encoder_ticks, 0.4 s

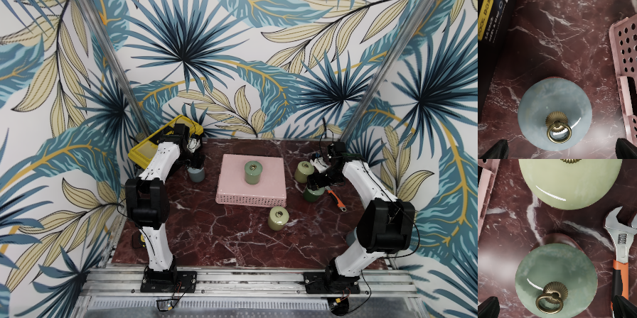R joints -3 97 80 -58 -5 -21, 365 -308 118, 22 6 -97, 31 -95 1, 89. L joints -3 114 101 -57 6 11, 460 262 131, 32 -12 -94, -27 -96 3, 89. Camera -97 59 880, 62 -1 -79, 0 -100 2
2012,3156,2957,1385,1997,1813,89,2010,3340,3199,1398,2121,2174,89

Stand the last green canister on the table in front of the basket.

2008,3154,2972,1384,1978,1805,89,2007,3348,3200,1441,2108,2183,89
